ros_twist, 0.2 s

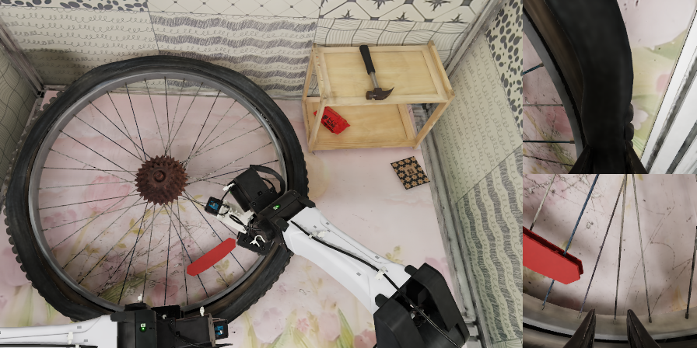R 287 -63 105, 26 18 -95, 92 -34 19, 31. L 84 90 63, 23 -2 -97, -97 -12 -23, 28. Camera 5 -56 881, 48 -3 -88, 2 -100 4

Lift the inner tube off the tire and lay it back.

right_twist: {linear: {x: 0.015, y: -0.033, z: -0.118}, angular: {x: 0.00, y: 0.01, z: -0.01}}
right_gripper: {position: 0.032}
left_twist: {linear: {x: 0.000, y: 0.000, z: 0.000}, angular: {x: 0.00, y: 0.00, z: 0.00}}
left_gripper: {position: 0.023}
